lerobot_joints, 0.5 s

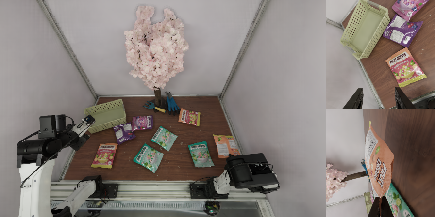R joints -88 89 36 -61 -67 -25, 163 -454 85, 91 20 -36, -35 -6 -93, 5. L joints 6 51 83 -81 1 46, 190 322 311, 63 5 -77, -49 -75 -45, 44. Camera -125 -71 871, 65 2 -76, 1 -100 -2
{"right_j1.pos": -87.6, "right_j2.pos": 89.4, "right_j3.pos": 35.5, "right_j4.pos": -60.7, "right_j5.pos": -67.0, "right_j6.pos": -25.4, "right_grip.pos": 5, "left_j1.pos": 5.5, "left_j2.pos": 51.4, "left_j3.pos": 82.6, "left_j4.pos": -81.5, "left_j5.pos": 0.8, "left_j6.pos": 45.7, "left_grip.pos": 47}

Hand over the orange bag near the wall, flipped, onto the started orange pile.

{"right_j1.pos": -85.9, "right_j2.pos": 87.7, "right_j3.pos": 36.3, "right_j4.pos": -62.2, "right_j5.pos": -67.5, "right_j6.pos": -26.0, "right_grip.pos": 0, "left_j1.pos": 4.3, "left_j2.pos": 51.9, "left_j3.pos": 84.3, "left_j4.pos": -82.4, "left_j5.pos": 0.4, "left_j6.pos": 45.6, "left_grip.pos": 91}
